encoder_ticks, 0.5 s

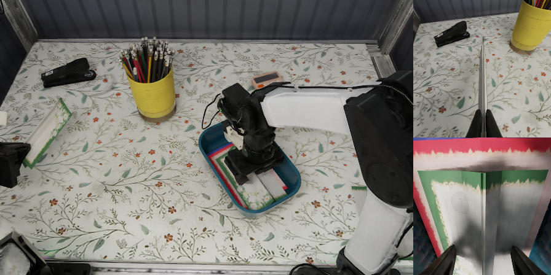R joints 36 102 61 -50 1 6, 240 -127 33, 0 0 -100, 51 -86 0, 63. L joints 45 45 24 -28 48 41, 234 359 143, 83 -23 -50, -26 -97 1, 4. Camera -129 -41 704, 57 3 -82, 2 -100 -2
2454,3205,2746,1485,2057,2117,63,2558,2557,2319,1726,2598,2509,4

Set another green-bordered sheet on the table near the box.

2454,3204,2731,1489,2057,2116,17,2558,2557,2319,1726,2598,2509,0
